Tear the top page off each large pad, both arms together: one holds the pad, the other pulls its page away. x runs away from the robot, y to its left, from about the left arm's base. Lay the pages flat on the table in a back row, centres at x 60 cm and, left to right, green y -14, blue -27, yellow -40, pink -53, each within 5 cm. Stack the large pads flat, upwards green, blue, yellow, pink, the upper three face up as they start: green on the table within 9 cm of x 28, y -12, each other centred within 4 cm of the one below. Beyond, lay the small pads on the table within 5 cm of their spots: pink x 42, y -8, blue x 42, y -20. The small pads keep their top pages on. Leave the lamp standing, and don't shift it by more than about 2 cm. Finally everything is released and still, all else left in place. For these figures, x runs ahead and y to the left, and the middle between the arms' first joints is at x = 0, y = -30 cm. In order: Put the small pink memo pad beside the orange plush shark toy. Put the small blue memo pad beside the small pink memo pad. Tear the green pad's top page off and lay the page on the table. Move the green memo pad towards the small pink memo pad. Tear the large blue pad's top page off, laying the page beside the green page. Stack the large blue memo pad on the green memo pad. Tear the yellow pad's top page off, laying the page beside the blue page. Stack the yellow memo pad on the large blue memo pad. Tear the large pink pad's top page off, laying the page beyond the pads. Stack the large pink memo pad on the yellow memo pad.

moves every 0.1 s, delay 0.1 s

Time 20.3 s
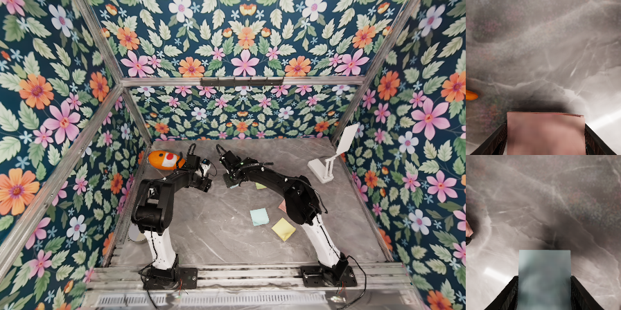C550 R498709390481592535590502543051 L460720390515591538591502459076

L499504495498500501519
L499502498499500501519
L499501498500500500511
L499501498
hold
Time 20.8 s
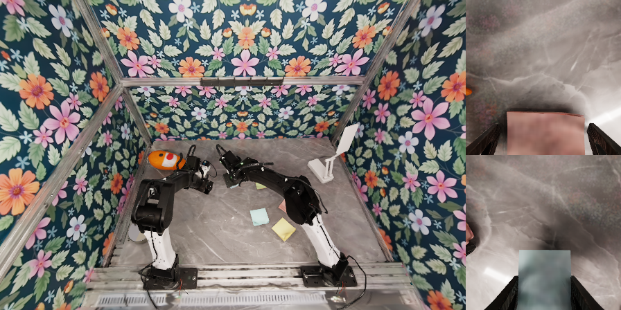C550 R498709390481592535590502543051 L460721390515592537591502459093

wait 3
L500494498
L500487498500501500500
L501474495502506498500
L502461492504510495500
L506455486509516492500
L511456480512520490500
